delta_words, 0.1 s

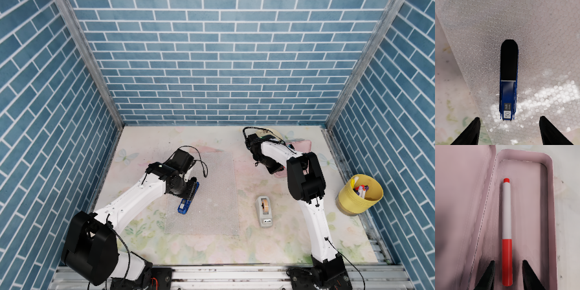R 296 864 589, 66 73 19, 30 -3 -95, 29. L -127 769 411, 9 94 32, 95 1 -30, 66. Camera 887, 0 77 64, 100 0 0

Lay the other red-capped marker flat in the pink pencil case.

R right 2 up 11 away 4 tipaway 2 tipright 1 open 1 L right 1 down 9 away 3 cw 1 close 10
